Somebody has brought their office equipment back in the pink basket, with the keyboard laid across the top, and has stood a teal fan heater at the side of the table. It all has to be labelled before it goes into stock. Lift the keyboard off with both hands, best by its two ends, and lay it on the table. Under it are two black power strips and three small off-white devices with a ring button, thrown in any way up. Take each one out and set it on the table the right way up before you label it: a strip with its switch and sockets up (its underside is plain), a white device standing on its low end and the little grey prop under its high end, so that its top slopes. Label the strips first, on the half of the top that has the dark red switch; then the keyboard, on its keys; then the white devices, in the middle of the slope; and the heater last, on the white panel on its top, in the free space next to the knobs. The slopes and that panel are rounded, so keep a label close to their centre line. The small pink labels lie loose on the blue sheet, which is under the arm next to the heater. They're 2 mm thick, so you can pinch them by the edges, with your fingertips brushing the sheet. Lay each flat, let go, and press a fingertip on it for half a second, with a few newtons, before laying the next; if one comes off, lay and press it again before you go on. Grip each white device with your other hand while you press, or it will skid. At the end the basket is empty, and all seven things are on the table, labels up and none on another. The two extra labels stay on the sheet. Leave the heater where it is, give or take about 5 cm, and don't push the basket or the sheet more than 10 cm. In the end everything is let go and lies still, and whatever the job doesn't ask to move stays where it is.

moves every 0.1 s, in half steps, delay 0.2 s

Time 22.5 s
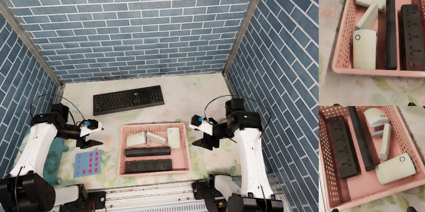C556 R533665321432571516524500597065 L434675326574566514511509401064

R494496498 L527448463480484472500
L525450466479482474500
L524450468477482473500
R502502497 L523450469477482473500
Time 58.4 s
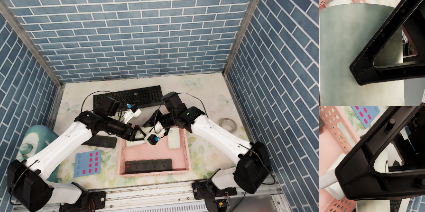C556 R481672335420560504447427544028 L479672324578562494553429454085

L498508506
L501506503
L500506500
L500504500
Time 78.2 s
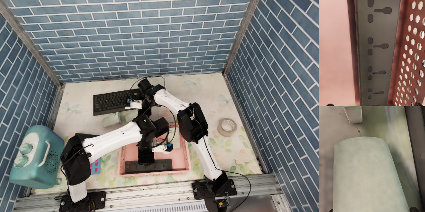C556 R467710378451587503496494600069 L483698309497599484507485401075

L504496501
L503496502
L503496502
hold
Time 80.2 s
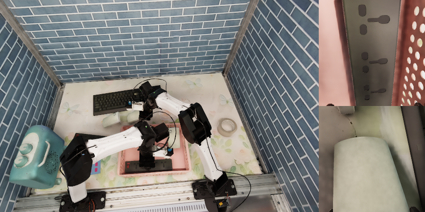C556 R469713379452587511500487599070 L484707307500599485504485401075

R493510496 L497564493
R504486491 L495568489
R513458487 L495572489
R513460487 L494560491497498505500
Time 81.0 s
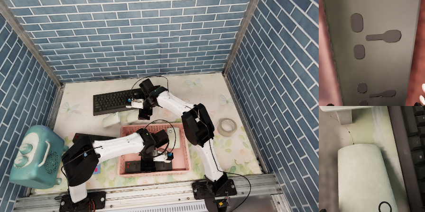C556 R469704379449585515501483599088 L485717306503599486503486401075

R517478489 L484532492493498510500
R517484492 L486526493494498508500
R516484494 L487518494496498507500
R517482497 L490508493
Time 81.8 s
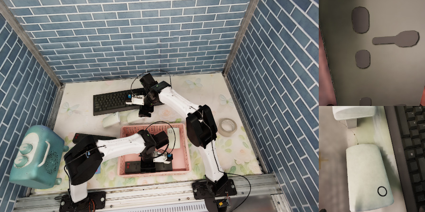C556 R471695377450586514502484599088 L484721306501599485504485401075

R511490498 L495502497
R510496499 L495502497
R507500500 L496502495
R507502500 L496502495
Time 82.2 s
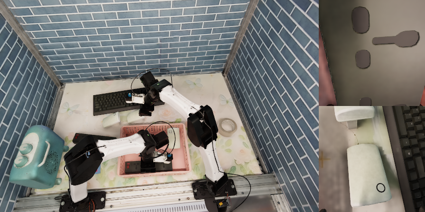C556 R472692377450586514501484599088 L484721306501599485504485401075

R506502502 L495502497
R506502502 L495502497
R506502502 L495502497
R503504499 L495502497
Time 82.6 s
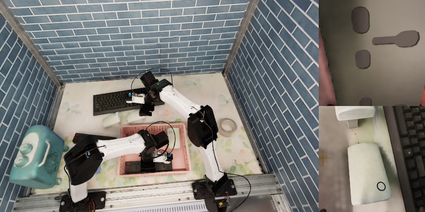C556 R472692377451586514501485599088 L484721306501599485504485401075

R501506498 L495502497
R499504497 L495502497
R499504497 L495502497
R498504499 L495502497
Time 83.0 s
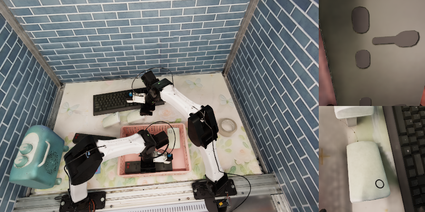C556 R473692377451586514501485599088 L484721306501599485504485401075

R498504499 L495502497
R498504499 L495502497
R498504499 L497502498
R500504500 L497502498
R500504500 L497502498499500502460
R500504500 L497502498499500502460
R500504500 L502500501500500500460
R500504500 L502500501500500500460
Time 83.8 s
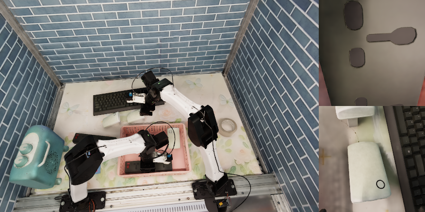C556 R473692377451586514501485599088 L483721305500599484504484401059

R500504500 L502500501500500500460
R530502498498506503500 L502486501
R558500495497510505500 L502474501
R584494493497514508500 L502462501
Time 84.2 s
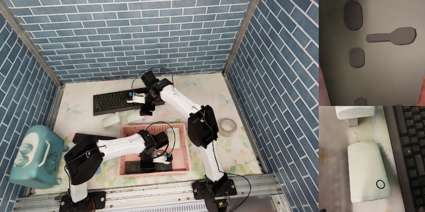C556 R473692377451586513501485599088 L483721305500599484504484401060

R588472498502514511495 L501440503
R581462501505512515495 L506420506
R576466497505512515500 L516404513507502493490
R577478493503510514500 L522390517510502488490
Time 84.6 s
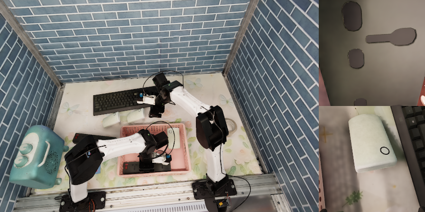C556 R487694375451586513509490599085 L481719303495598480506481402060

R578484491501510513500 L526380519513502484490
R578484491501510513500 L526374519515500481490
R579480492502510511494 L515374529515500481490
R579480490502510511494 L500374536516502479490
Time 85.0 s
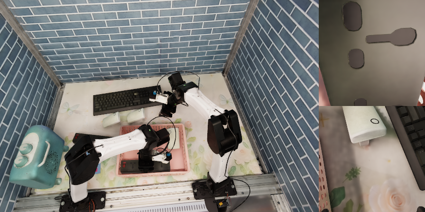C556 R501691374448584517518492598083 L481710303491597478507478403060

R577482489501508510500 L491376539516502479490
R576486486500508512500 L471390555517504478490
R576490483498506511500 L457404565519504479490
R578492477495506511500 L447416573520506480490
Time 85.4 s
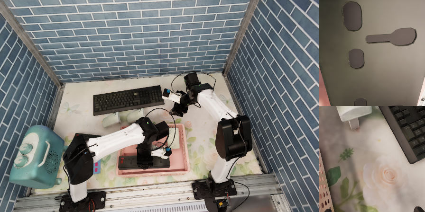C556 R516689375445581522527493596078 L479700306491597477508477403060

R550492478496502507500 L465426561520508480490
R551492476496504507495 L465430563523512479490
R557494475494504508495 L463430567526512479490
R568494473493506510500 L454428577527512477490
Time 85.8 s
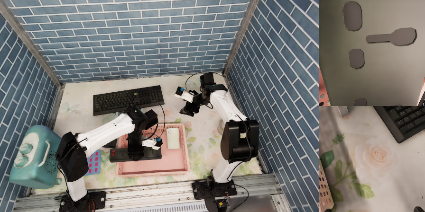C556 R529687375444579525534494594077 L469695313491596475511476404060

R556496477494506508500 L462430568528510480490
R551496474494504508500 L459432569529512481490
R554494473494504508500 L455436568528512483490
R566492472493506510500 L444436574528512483490
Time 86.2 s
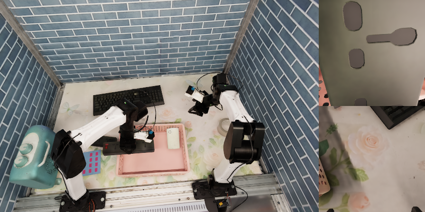C556 R540686374443577528540496592073 L461693321493596474511475404060

R554492476494504508500 L456436567530510484490
R522492481496498507500 L452440566530512487490
R495492485498494506500 L448444564530514487490
R485494490499494504500 L438446569530512487490
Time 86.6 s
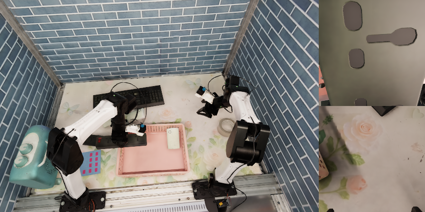C556 R551686372442576530545500589073 L452692328495597475510475404060

R488496492 L448448564531510489490
R489498491 L445452565532512492490
R489498491 L443456565532514492490
R491498492 L433460569530512491490
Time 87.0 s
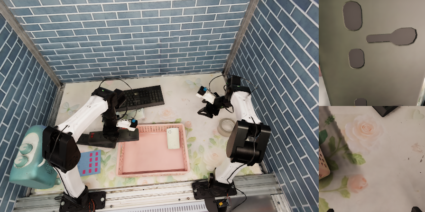C556 R551685371441575529544500590073 L442691334497597476510476403060

R493498493 L444460564530510494490
R494498494 L443466568532512495490
R497498498 L442474570531512497490
L430480576531512497490
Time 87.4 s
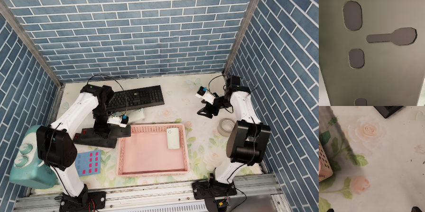C556 R550685371440575528543501590073 L432691338499597477509477403060

L441480571530510498490
L438482572532512499490
L435482572532512499490
L425484577532512499490
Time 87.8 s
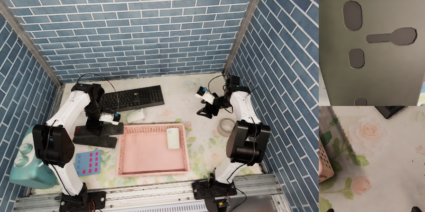C556 R550685371440575528543501590073 L422693343500597477508477403060

L437480571531510501490
L433482573532510502490
L431480572531512504490
L421484577531512504490
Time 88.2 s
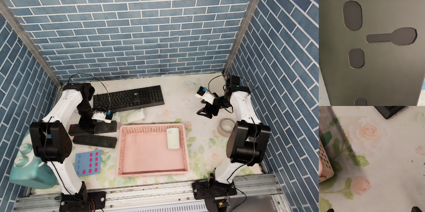C556 R550685370440575528543501590073 L412697347502598478508478403060

L431480572531510504490
L427480571532510506490
L424480572531510508490
L413480577531510508490
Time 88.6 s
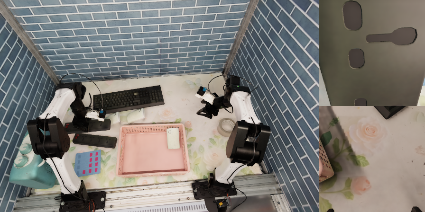C556 R550685370440575528543501590073 L402700352504598480507479402060

L425478570531510508490
L422482568529510510490
L422484568528510509490
L413490574529510510490
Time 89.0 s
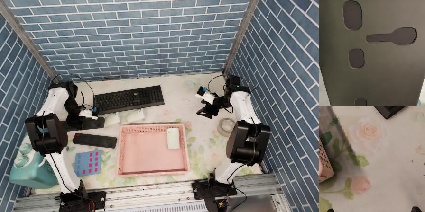C556 R550685370440575528543501590073 L392704356504598481506481402060

L425484566528508512490
L433492559527508510490
L443494558526510512490
L443496561526508512490
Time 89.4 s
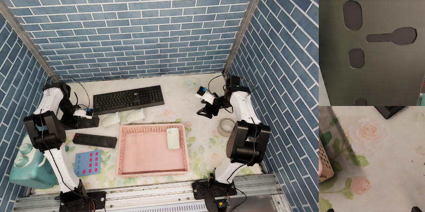C556 R550685370440575528543501590073 L383709360505598483505482402060

L453488557527508513490
L459486552527506513490
L465482549527506513490
L471486543526506512490
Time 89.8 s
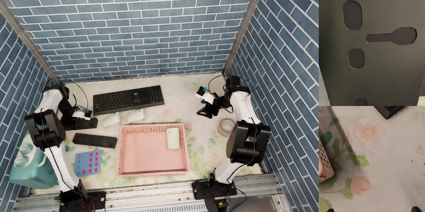C556 R550685370440575528543501590073 L379715363506598482504482402060

L475490538523506513490
L474490536521504512490
L475486538521504512490
L474486540523504513490
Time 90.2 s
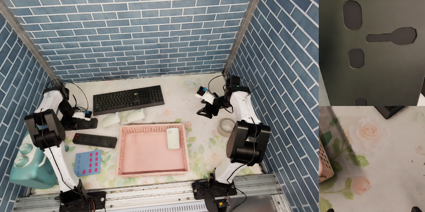C556 R550685370440575528543501590073 L378717363505599484503484401059

L473486537521504512490
L473482537521504512490
L475476538521504512490
L476476537522504510490
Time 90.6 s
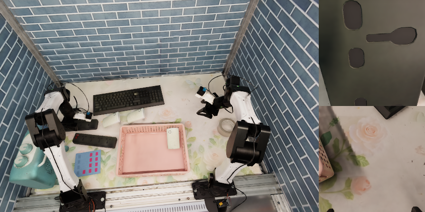C556 R550685370440575528543501590073 L378720364505599485503485401060

L477476538521504509490
L477474538521504509490
L480474537521504509490
L480474537521504509490
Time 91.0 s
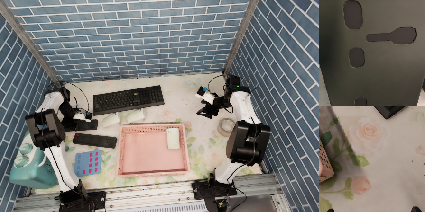C556 R550685370440575528543501590073 L378720364504599485503485401060

L484474532519502508490
L489474524514502504490
L493474517509500504490
L498474511508500503490
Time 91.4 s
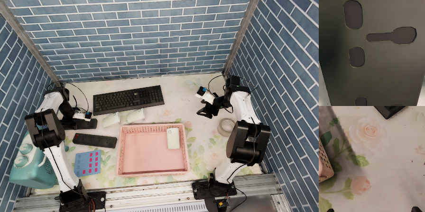C556 R550685370440575528543501590073 L376721366501599490502490401060

L498476506
L502482501
L501488498
L502496497
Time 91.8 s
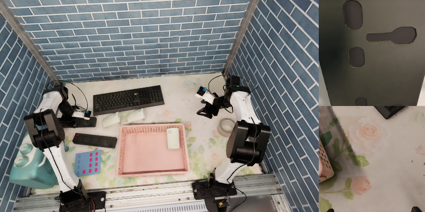C556 R550685370440575528543501590073 L375718368500600494501494400060

L502502497
L502502497
L502502497
L502502497
hold
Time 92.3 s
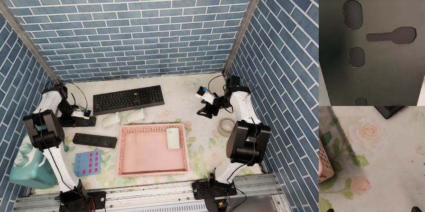C556 R550685370440575528543501590073 L375717369500600494501494400060

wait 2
L500512500
L500520500
L500528500
L500536500
L502538497498500499519
L502534497498500499519
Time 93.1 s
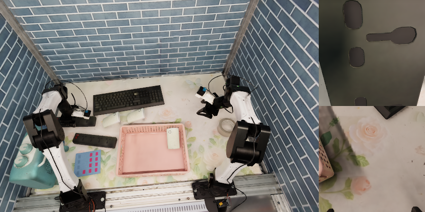C556 R550685370440575528543501590073 L375717369500600495501495400060

L502528497498500499517
L503528495
L504494493
L504460493
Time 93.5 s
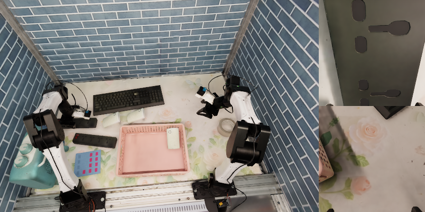C556 R550685371440575528543501590073 L375718369499600496501496400077

L503426495
L502402497
L527406484495496497500
L555418467493492493500
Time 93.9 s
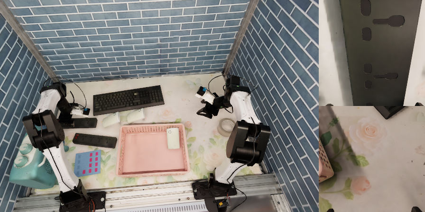C556 R550685371440575528543501590073 L374712371499600497502497400077

L581448457493482488500
L597470461495476485500
L601488463499468483500
L569504476498474484500
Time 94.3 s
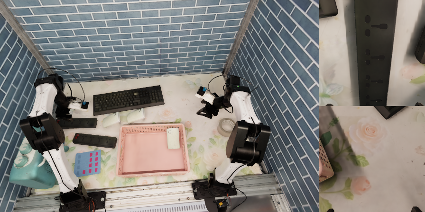C556 R550685371440575528543501590073 L380697368500600499505499400077

L566508484502470487500
L570508491504468486500
L585506484505466484500
L568504495506474487500
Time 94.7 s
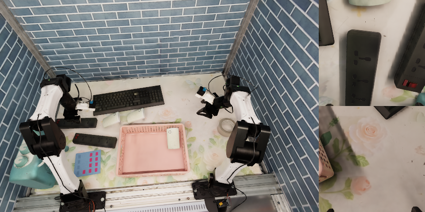C556 R550685371440575528543501590073 L393694363505600500516499401077

L569502497509472487500
L572504497509468487500
L583506487507464486500
L565504495506472487500
